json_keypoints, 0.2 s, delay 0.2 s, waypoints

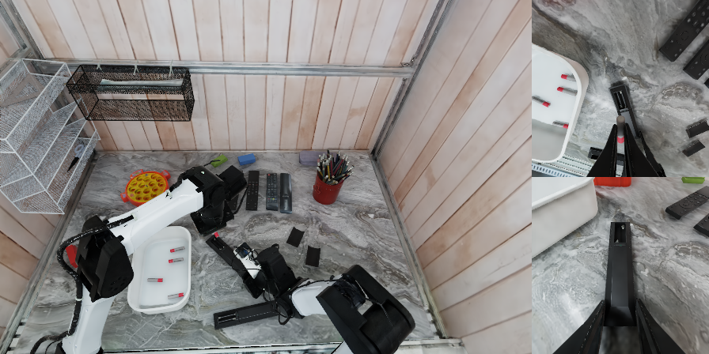R 266 -59 21, 50 58 -64, 76 -65 0, 40. L 348 39 116, 14 8 -99, 54 -84 1, 9. Camera -86 -97 879, 64 -1 -77, 2 -100 3
{"right": {"points": [205.2, -128.7, 97.9, 242.8, -39.5, 20.8, 288.3, -78.7, 21.1]}, "left": {"points": [331.1, 29.0, 234.6, 355.7, 26.6, 116.2, 339.8, 51.2, 116.1]}}

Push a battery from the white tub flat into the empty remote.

{"right": {"points": [205.5, -129.1, 98.0, 247.3, -43.2, 21.5, 283.9, -74.5, 21.6]}, "left": {"points": [338.7, 20.4, 200.5, 363.7, 30.2, 83.1, 350.2, 45.0, 83.2]}}
